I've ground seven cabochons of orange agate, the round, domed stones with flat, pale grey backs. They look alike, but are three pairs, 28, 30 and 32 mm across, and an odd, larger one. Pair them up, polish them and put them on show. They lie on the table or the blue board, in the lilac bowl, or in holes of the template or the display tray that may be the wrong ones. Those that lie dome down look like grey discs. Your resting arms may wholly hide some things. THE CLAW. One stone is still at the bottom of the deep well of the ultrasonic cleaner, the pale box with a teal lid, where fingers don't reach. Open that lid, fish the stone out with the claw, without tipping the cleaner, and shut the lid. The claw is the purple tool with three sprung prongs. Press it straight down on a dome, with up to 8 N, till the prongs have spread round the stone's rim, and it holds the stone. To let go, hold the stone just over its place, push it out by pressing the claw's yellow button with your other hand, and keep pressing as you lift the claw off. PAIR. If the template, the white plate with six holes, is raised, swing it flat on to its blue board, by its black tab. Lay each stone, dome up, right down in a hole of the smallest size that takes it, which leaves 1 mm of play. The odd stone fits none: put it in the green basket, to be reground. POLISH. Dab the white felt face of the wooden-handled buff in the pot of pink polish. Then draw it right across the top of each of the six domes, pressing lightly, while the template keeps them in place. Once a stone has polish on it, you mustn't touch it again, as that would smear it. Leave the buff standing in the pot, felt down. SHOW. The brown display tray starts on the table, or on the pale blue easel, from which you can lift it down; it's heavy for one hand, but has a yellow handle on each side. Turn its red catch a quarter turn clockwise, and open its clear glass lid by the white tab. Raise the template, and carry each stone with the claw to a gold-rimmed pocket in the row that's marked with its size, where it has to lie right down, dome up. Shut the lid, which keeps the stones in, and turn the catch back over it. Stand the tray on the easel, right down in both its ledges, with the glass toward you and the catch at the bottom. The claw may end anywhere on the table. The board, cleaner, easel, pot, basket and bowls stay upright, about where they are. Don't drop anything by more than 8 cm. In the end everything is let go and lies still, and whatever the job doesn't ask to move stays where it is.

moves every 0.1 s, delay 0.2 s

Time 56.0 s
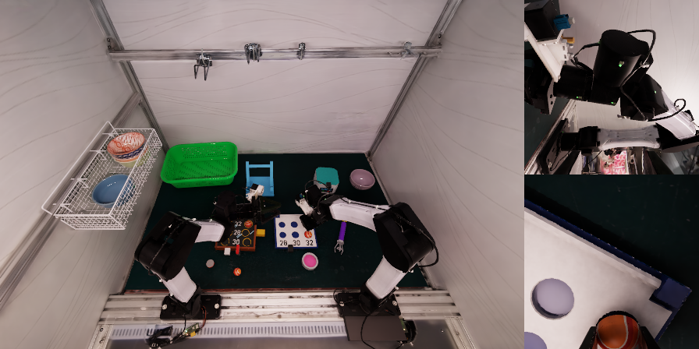C549 R546711360485596525587501550032 L514665351600500510500400500045

R502501496
R502501496
R502501497
R502501497
R502501498
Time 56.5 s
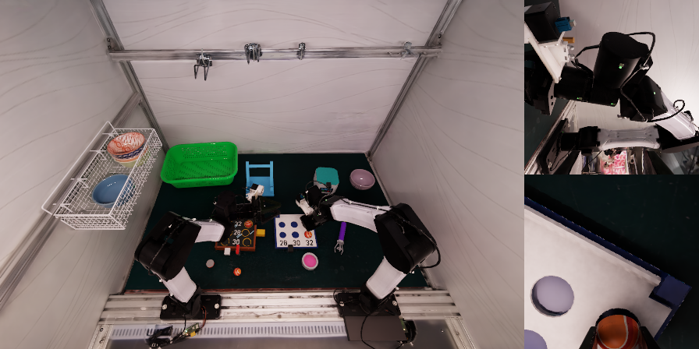C549 R546711360485596525587501549032 L514665351600500510500400500045

R502501497
R502501497
R501501498
R502501498
R502501498
R501501498
R501501498
R501501498499500500514
R501501498499500500510
R500500500499500500505
R498499504
R497499504
R497499504
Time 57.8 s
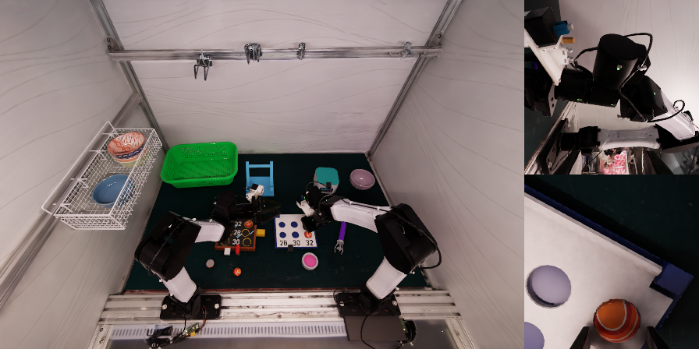C549 R548712358487596523587500549042 L514665351600500510500400500045

R497488504 L492503499504492504500
R498478504 L484507497507485507500
R497463505 L478508495508481510500
R496450508504500502500 L477508497510479511500
R495452509505500503500 L482510501507482510500
R497469505503500502500 L478517500506481512500
